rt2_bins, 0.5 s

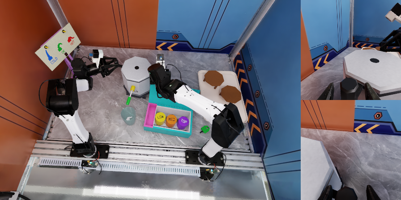R 393 -34 225, 86 9 -50, 11 -99 1, 45. L 434 202 227, 40 -91 7, -92 -40 2, 44. Camera -141 -9 913, 46 1 -89, 6 -100 2

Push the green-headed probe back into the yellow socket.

0 118 123 141 122 133 125 128 126 136 144 126 135 129 129
